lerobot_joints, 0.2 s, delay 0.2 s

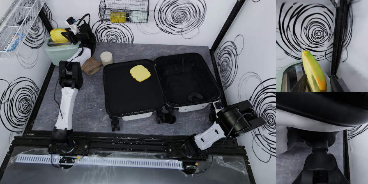R joints -66 97 21 21 -56 -74, 232 -492 36, 89 4 -46, 22 -91 36, 42. L joints -5 158 135 32 -77 10, 636 419 215, 30 95 3, 95 -30 -1, 39. Camera -176 -43 894, 51 0 -86, 3 -100 2
{"right_j1.pos": -66.4, "right_j2.pos": 97.1, "right_j3.pos": 21.2, "right_j4.pos": 20.5, "right_j5.pos": -56.4, "right_j6.pos": -74.3, "right_grip.pos": 46, "left_j1.pos": -4.6, "left_j2.pos": 157.7, "left_j3.pos": 135.5, "left_j4.pos": 31.9, "left_j5.pos": -76.8, "left_j6.pos": 9.7, "left_grip.pos": 42}

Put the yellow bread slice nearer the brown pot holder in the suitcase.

{"right_j1.pos": -66.3, "right_j2.pos": 96.9, "right_j3.pos": 20.8, "right_j4.pos": 19.3, "right_j5.pos": -57.1, "right_j6.pos": -74.8, "right_grip.pos": 39, "left_j1.pos": -4.2, "left_j2.pos": 159.0, "left_j3.pos": 136.3, "left_j4.pos": 31.9, "left_j5.pos": -75.3, "left_j6.pos": 10.0, "left_grip.pos": 41}
